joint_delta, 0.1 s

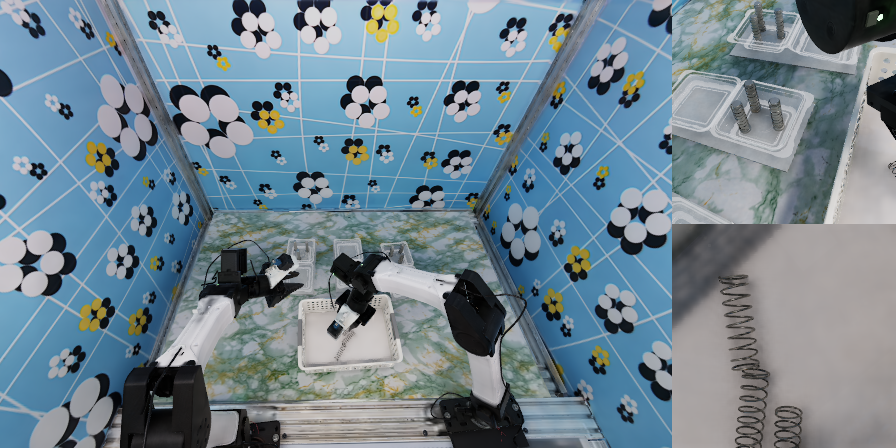R joints 45 117 88 -58 -20 -92, 243 10 65, -21 27 -94, 70 71 5, 25. L joints -4 82 53 -19 54 49, 330 146 190, 32 -83 -45, -94 -32 -9, 35. Camera -74 84 878, 66 -7 -75, -10 -99 1

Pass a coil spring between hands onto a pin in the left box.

R512510508455467449501 L500500500500500500501
